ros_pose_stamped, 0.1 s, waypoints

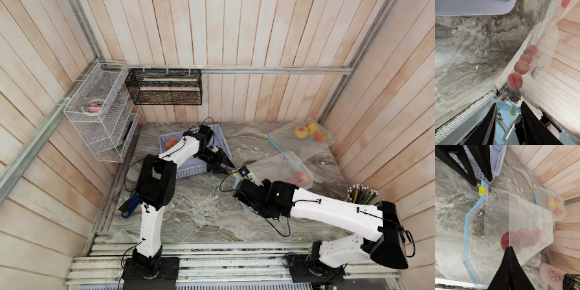R 231 -99 195, 69 -11 -71, 37 -80 48, 1. L 350 3 141, -23 -79 -56, 33 -61 72, 38. Camera -117 72 882, 63 -2 -77, -2 -100 1
right_pose: {position: {x: 0.2311, y: -0.0995, z: 0.1947}, orientation: {x: 0.885, y: 0.272, z: 0.339, w: 0.168}}
right_gripper: {position: 0.0010}
left_pose: {position: {x: 0.3498, y: 0.0034, z: 0.1414}, orientation: {x: 0.878, y: 0.098, z: -0.182, w: 0.432}}
left_gripper: {position: 0.0383}

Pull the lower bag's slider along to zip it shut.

right_pose: {position: {x: 0.2313, y: -0.0995, z: 0.1950}, orientation: {x: 0.885, y: 0.272, z: 0.337, w: 0.168}}
right_gripper: {position: 0.0000}
left_pose: {position: {x: 0.3473, y: -0.0034, z: 0.1509}, orientation: {x: 0.882, y: 0.086, z: -0.155, w: 0.436}}
left_gripper: {position: 0.0396}
